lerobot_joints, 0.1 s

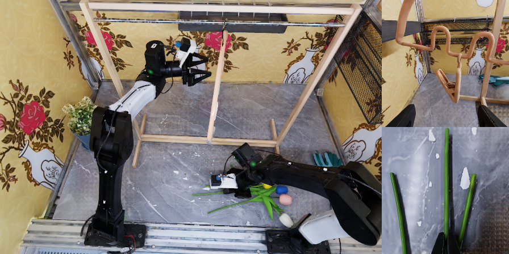R joints 40 87 37 -24 -26 -54, 162 -78 22, -8 48 -87, 99 12 -2, 4. L joints -15 126 108 19 67 2, 507 11 316, 13 -99 -1, -99 -13 -4, 68. Camera -110 37 836, 57 3 -82, 4 -100 -1
{"right_j1.pos": 39.9, "right_j2.pos": 87.0, "right_j3.pos": 36.9, "right_j4.pos": -24.2, "right_j5.pos": -26.2, "right_j6.pos": -53.6, "right_grip.pos": 4, "left_j1.pos": -14.8, "left_j2.pos": 126.5, "left_j3.pos": 107.9, "left_j4.pos": 18.5, "left_j5.pos": 67.3, "left_j6.pos": 2.1, "left_grip.pos": 74}

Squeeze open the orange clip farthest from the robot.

{"right_j1.pos": 38.2, "right_j2.pos": 81.8, "right_j3.pos": 43.6, "right_j4.pos": -32.3, "right_j5.pos": -24.8, "right_j6.pos": -53.8, "right_grip.pos": 0, "left_j1.pos": -14.8, "left_j2.pos": 126.5, "left_j3.pos": 107.9, "left_j4.pos": 18.5, "left_j5.pos": 67.3, "left_j6.pos": 2.1, "left_grip.pos": 74}
